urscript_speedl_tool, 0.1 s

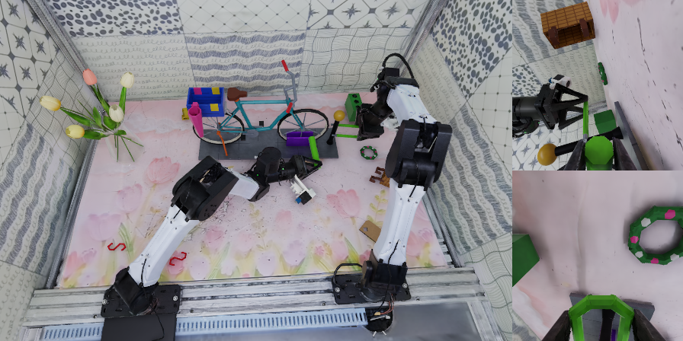R 346 784 625, -15 97 20, -3 20 -98, 48. L 192 815 506, 95 12 27, -18 97 18, 20. Camera 858, -1 86 51, 100 1 0

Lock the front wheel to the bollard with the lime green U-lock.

speedl(in_tool([0.000, 0.000, 0.000, 0.00, 0.00, 0.00]), a=5) # right
rq_move(244) # right
speedl(in_tool([0.001, 0.007, 0.002, 0.00, 0.00, 0.00]), a=5) # left
rq_move(255) # left
